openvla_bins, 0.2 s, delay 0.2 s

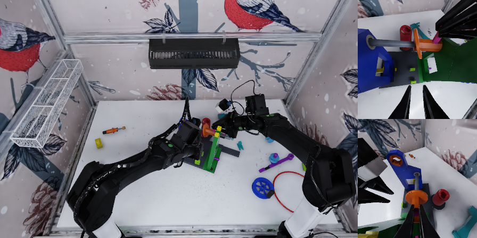R 151 30 851, -82 11 57, 38 -63 68, 11. L 73 113 841, 43 5 90, 87 23 -43, 22. Camera 876, 0 -65 -76

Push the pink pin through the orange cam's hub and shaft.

129 128 128 129 129 128 85 128 128 128 128 128 128 62
